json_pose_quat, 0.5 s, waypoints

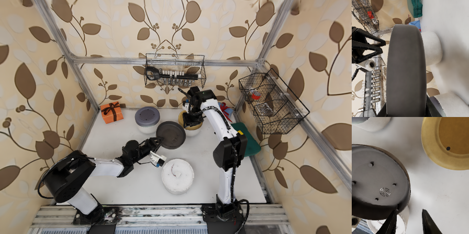R 387 -147 224, 12 24 -96, 31 -93 -20, 35. L 322 3 170, 63 -76 -14, 7 24 -97, 35. Camera -117 -52 863, 66 -3 -75, -3 -100 2
{"right": {"position": [0.387, -0.147, 0.224], "rotation": [0.112, -0.979, -0.151, -0.077], "gripper": 0.035}, "left": {"position": [0.322, 0.003, 0.170], "rotation": [0.287, -0.180, 0.734, -0.588], "gripper": 0.035}}

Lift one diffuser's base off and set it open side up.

{"right": {"position": [0.393, -0.146, 0.225], "rotation": [0.104, -0.980, -0.148, -0.080], "gripper": 0.036}, "left": {"position": [0.329, 0.005, 0.177], "rotation": [0.302, -0.175, 0.723, -0.596], "gripper": 0.020}}
